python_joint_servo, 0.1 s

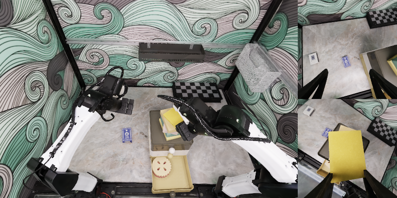R joints 58 80 105 -87 19 17, 192 -92 331, 52 22 -83, 56 -82 14, 60. L joints -25 80 95 -70 -6 -12, 311 181 305, 58 -16 -80, -20 -98 4, 92. Camera -144 60 877, 66 -1 -75, 2 -100 2
right.servo_j([1.010, 1.397, 1.837, -1.513, 0.325, 0.292])
right.gripper.move(0.060)
left.servo_j([-0.429, 1.393, 1.662, -1.214, -0.100, -0.209])
left.gripper.move(0.092)

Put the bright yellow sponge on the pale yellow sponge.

right.servo_j([0.974, 1.423, 1.863, -1.466, 0.279, 0.258])
right.gripper.move(0.054)
